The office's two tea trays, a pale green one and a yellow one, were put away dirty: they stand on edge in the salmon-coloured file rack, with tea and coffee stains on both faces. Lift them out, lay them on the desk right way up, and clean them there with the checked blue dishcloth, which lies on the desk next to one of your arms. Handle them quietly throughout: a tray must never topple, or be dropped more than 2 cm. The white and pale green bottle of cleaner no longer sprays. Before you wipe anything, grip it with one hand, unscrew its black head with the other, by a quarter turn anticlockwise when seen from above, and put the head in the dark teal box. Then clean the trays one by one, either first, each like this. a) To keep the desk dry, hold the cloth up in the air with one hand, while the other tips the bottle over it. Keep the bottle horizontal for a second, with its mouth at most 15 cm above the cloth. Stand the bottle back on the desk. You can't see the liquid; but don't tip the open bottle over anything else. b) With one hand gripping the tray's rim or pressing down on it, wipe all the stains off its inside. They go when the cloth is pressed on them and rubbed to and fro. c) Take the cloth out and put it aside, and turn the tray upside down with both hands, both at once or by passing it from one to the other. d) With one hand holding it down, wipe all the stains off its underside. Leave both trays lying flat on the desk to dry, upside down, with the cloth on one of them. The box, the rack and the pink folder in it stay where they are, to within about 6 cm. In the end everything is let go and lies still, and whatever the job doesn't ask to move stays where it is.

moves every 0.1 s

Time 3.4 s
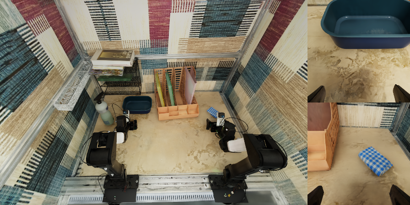C548 R604699385502530595600497499092 L448707391505556583600498495092

R495499501499503500460 L499506487495506500500
R490498503499506500460 L498513474490513501500
R478492505500505500471 L491512464488515501500
R470484509502503500492 L486506460489515501500
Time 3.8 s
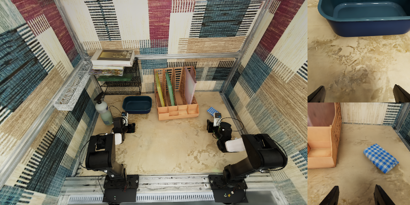C548 R598700385502533594600495499048 L445710384510563577599497489092

R470477512505503500500 L487502462491515500500
R469474513506503501500 L488501463492514500500
R469475512505503501500 L489502462493513500500
R466476511505502501500 L488500462493512499500
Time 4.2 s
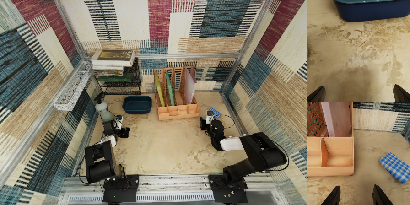C548 R585695388500529596600494502046 L437709374515568572598498482092

R477480509504502501500 L494499471495511499500
R477482509504502501500 L496498472496510499500
R474483509503501501500 L496494474498509499500
R463481510503500501500 L490489473500507499500
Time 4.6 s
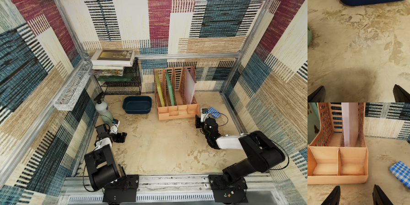C548 R575690390497526597600494505046 L432710365518572567598496478092

R471484509503500501500 L494488480501506499500
R473485509503501501500 L498488480501506499500
R472486509502501501500 L499486478502506498500
R463483510503499502500 L495483475503504499500
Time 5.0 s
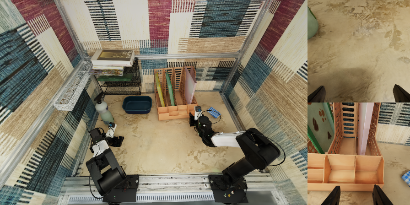C548 R566687392495524597600493507046 L429709359519573566597496477092

R470484509503499502500 L498484481504504498500
R472485508502500502500 L502484480504504498500
R470485508502500501500 L503483478505503498500
R461482509503499501500 L501481474506502498500
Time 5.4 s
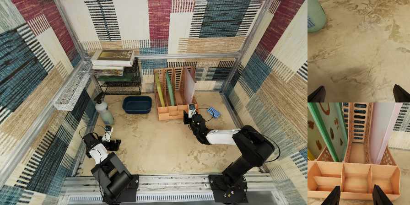C548 R553682395490521597599494512046 L425706351517571568598497479092

R469485508 L504484480505503498500
R471486508502500501500 L507486479505502496500
R470485508502500501500 L507485478507501496500
R461482509503499501500 L503481475509498497500
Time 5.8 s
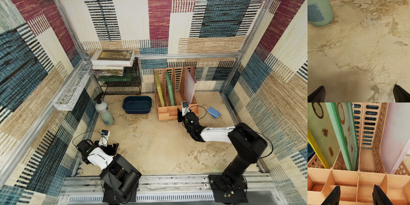C548 R543678397486518597599494515046 L423703343514569571599497484092

R469485507 L507483482508500497500
R469486507502500501500 L509483484508499496500
R470487507502500500500 L508482485509498495500
R467485508 L504481484509496496500
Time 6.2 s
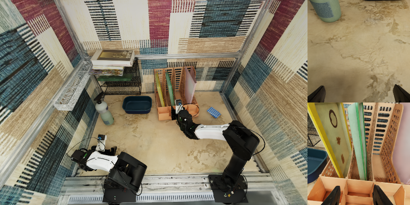C548 R533674399484516597598495517046 L422702337511566574599496489092

R472487505502499500500 L506481489509498497500
R485492503 L506480490511496495500
R494497502 L505480490512494493500
R497498502 L504480490512492492500
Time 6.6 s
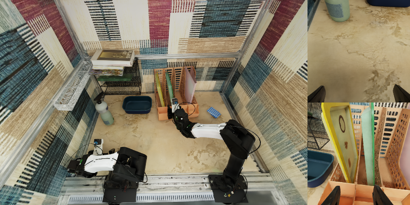C548 R527672399482514597598495519046 L420699331504561579600494500092

R497498502 L506481495511495494500
R497497502 L507481497510496494500
R497496502 L507482498510496494500
R497496501 L505482497510495494500
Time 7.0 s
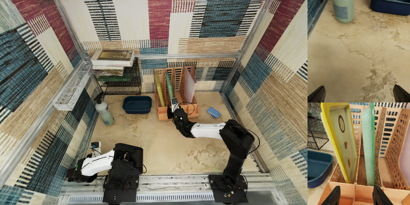C548 R527672400483514597598495518046 L420697328502557582599489506092

R498497500 L505482497510495494500
L504482497510494494500
L504482499510495494500
L505483502509497496500
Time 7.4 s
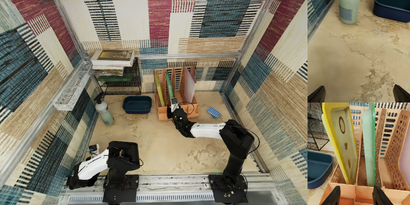C548 R526671400483514598598495518046 L421696325499553585598484511092

L505484504507499497500
L504485504506499498500
L503486504506498498500
L502487504506498497500
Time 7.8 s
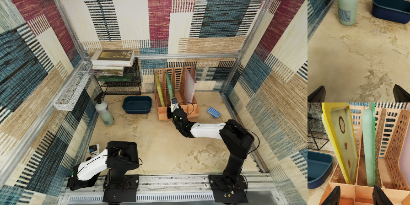C548 R526671400483514598598495518046 L421696325500552585598484510092

L502487504506498497500
L502489504505498497500
L502492503503499497500
L502495502
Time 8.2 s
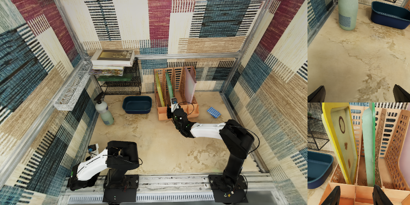C548 R526671400483514598598495518046 L421693326499549587598482511092

L501498501
hold
hold
hold
R491502511502503496491
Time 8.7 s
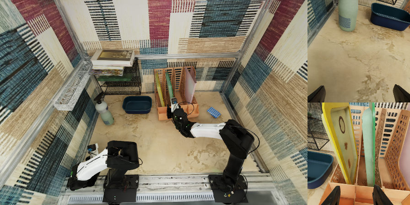C548 R526671400484514598598494517044 L421692326499548588598481511092

R483504521505507491491
R475508528505507490495
R473511528504506490500
R476508527504505492500
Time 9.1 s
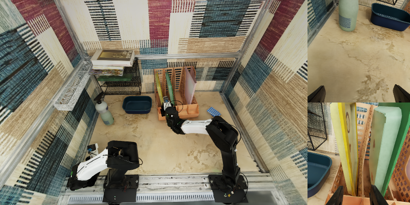C548 R517675409489512599598484513038 L421692326499548588597481511092

R482502529504503496500
R488501531503502498500
R495501529
R499501526
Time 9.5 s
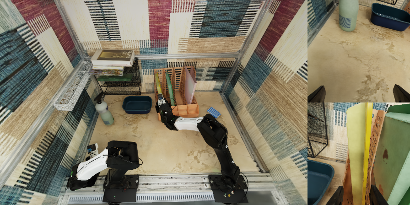C548 R510675417491508599598483511038 L421692326499548588597481511092

R505503518
R505505511
R504506505
R502506503
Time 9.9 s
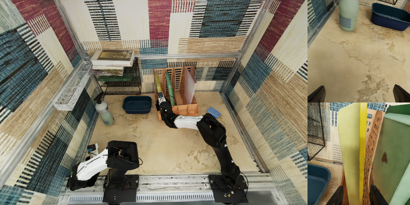C548 R511675420492508599598482510038 L421692326499548588598481511092

R502505503
R502505503
R502505503499500499462
R502504503499501499462
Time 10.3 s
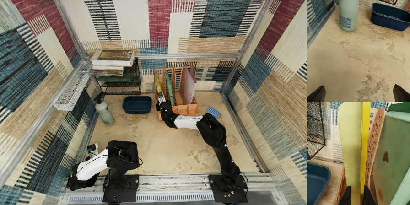C548 R511675421492509599598482510010 L421693326499548588598481511092

R502502502500501500484
R498502500
R498502499
R499502499
R498497500499499499497
R497492500498499498497
R495474500498499498497
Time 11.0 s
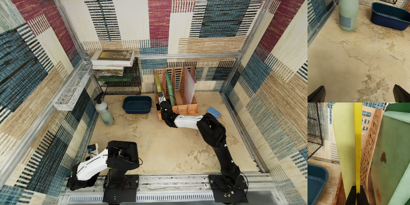C548 R512675422493510599598481509004 L421693326499548588598481511092

R493457500
R494439499
R494423497502499501497
R496429494505498502497
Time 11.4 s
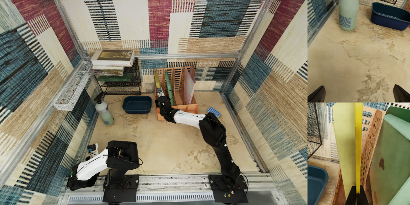C548 R510670424494517598597479509004 L421693326499548588598481511092

R499424491508498503497
R501419488510498504497
R502420487510499504497
R502423487511499504497
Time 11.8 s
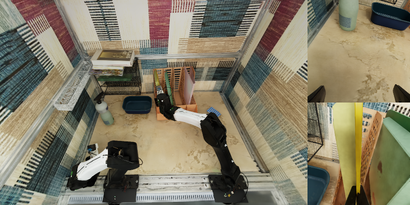C548 R510668424494520598597479510004 L421693326499548588598481511092

R502425487512498504497
R502427488513499504497
R502427488513499504497
R502427488513499504497
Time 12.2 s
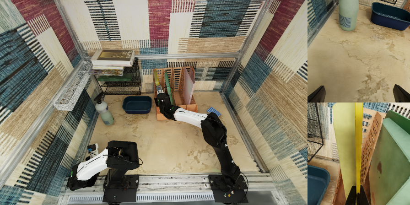C548 R510667424494521598597479511004 L421693326499548588598481511092

R502429488513499504497
R503432490512499504497
R505441493511500505497
R507460498508502505497
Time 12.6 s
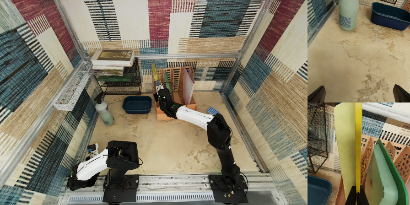C548 R508646420490508599597478512004 L421693326499548588598481511092

R507495503502503506497
R502532508495502501497
R497551510490501497497
R495551509490500496497
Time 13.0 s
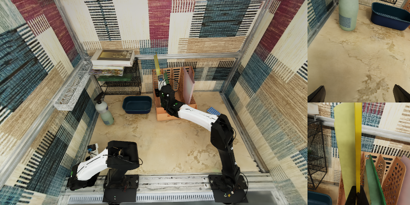C548 R510639420492502600598484508004 L421693326499548588598481511092

R495545507491499496497
R498531504494499497497
R500510502
R501493501
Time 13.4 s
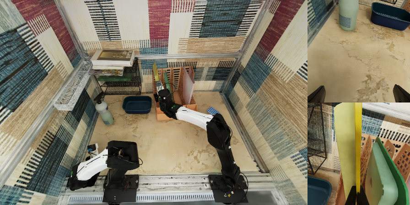C548 R509652421492511599597479510004 L421693326499548588598481511092

R501488500502500503497
R500488499502500503497
R500488499502500502497
R500488499
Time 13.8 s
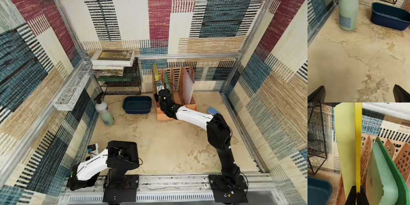C548 R509652421492511599597480510004 L421693326499548588598481511092

R500488499
R503485487503502502497
R507483475503503503497
R511484462502504502497
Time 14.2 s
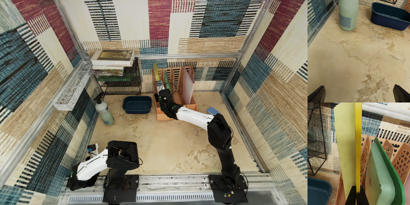C548 R510651420492510599598481510004 L421693326499548588598481511092

R511484451502504502497
R511483448502504501497
R510485449502503500497
R509488451502502499497
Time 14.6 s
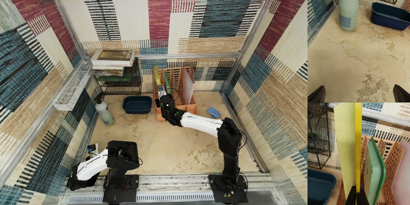C548 R511646404492509599598481510004 L421693326499548588598481511092

R508492456502501499497
R505492456504497496497
R503491455506494493497
R503493467505495493497
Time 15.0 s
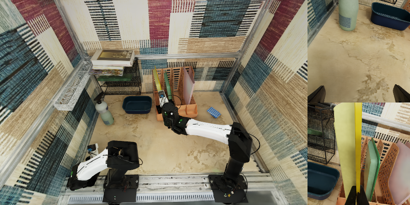C548 R511644390487506599596478514004 L421693326499548588598481511092

R499491471508492491497
R497492473510489489497
R495498471511485484497
R491499471512482482497
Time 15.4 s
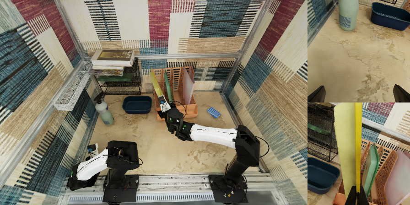C548 R511643383478501598592466521004 L421693326499548588598481511092

R489498473513480482497
R490499474514480481497
R490500473515480481497
R491501473515480482497
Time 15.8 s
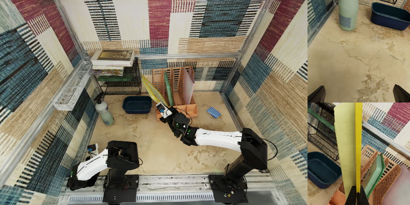C548 R509644378463497593581450531004 L421693326499548588598481511092

R493504473516480483497
R494506473516479483497
R495511472517479484497
R498514472517480484497
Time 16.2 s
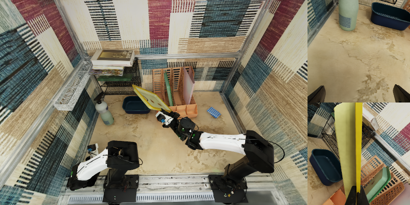C548 R507647370444494583564434539004 L421693326499548588598481511092

R499519472517480484497
R499522470517480484497
R500523470517479484497
R501524469517479484497
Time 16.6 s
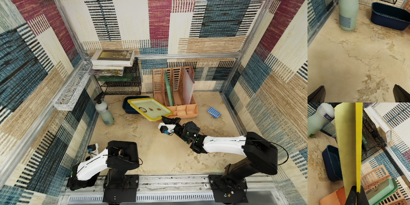C548 R508658363427497568541418540004 L421693326499548588598481511092

R501525469518479484497
R502525469518479485497
R501527469517479485497
R502528469517479484497
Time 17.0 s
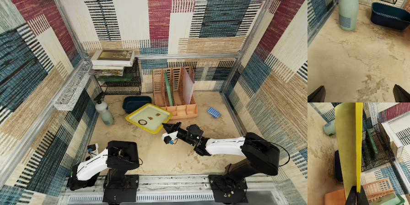C548 R509667356415503553519408535004 L421693326499548588598481511092

R500528470517479484497
R499530470516479484497
R495531471515479483497
R492535473514480482497
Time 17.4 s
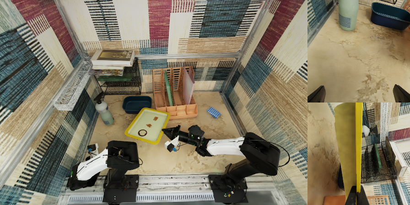C548 R508672349407508537501403523004 L421693326499548588598481511092

R487540475512480480497
R482544477510480479497
R478539480510481480497
R476532482510481483497
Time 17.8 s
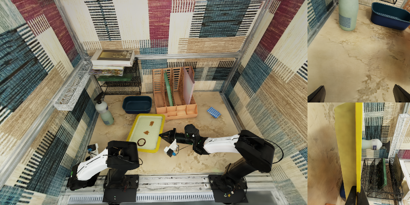C548 R503681346405520523482402511004 L421693326499548588598481511092

R477527483509484487497
R479527484508486491497
R485530487505489493497
R489530490504492495497
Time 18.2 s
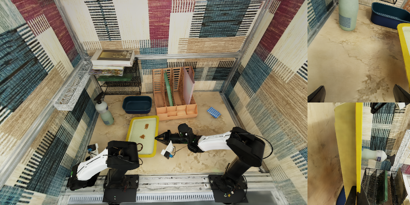C548 R497685344405526515475403502004 L421693326499548588598481511092

R493528491502494497497
R494525492502495499497
R496523491502495500497
R498524490501496500497
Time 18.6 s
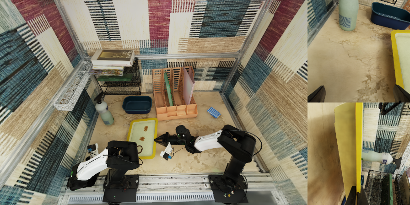C548 R496693344405528514472404501004 L421693326499548588598481511092

R500523489501496499497
R501523488500496499497
R503523488499496497497
R503524487498496497497
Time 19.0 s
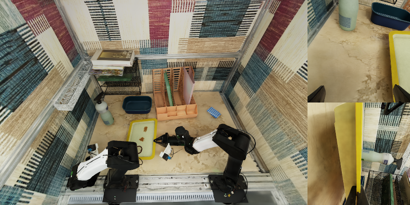C548 R495696344405527514473404500004 L421693326499548588598481511092

R504522487498496496497
R504521487498496496497
R504521487498496496497
R504522487498497495497
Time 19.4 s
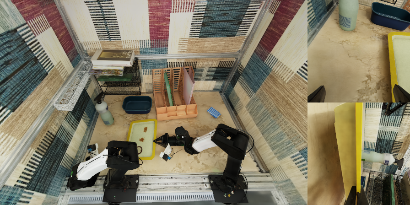C548 R495697344405527513473404500004 L421693326499548588598481511092

R504524487499497495515
R504524487499497495515
R504527487498497494527
R504532488497497492516
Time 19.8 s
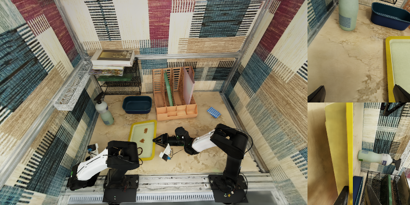C548 R494697344404525513474403498028 L421693326499548588598481511092

R505537487496497491524
R505537487496497491516
R505534487496497492509
R505533487496498492513
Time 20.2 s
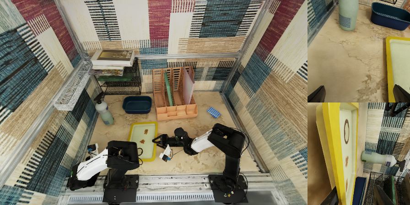C548 R494700344405528513472404498050 L421693326499548588598481511092

R505532488497498492512
R506534488497498491507
R507533488496498491500
R507530488496498492506
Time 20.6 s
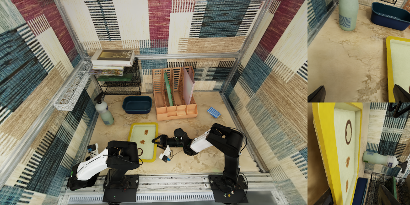C548 R494702344405529513471404498061 L421693326499548588598481511092

R507528488496498493505
R507528488496498493500
R507527488496498493500
R507527488496498492500
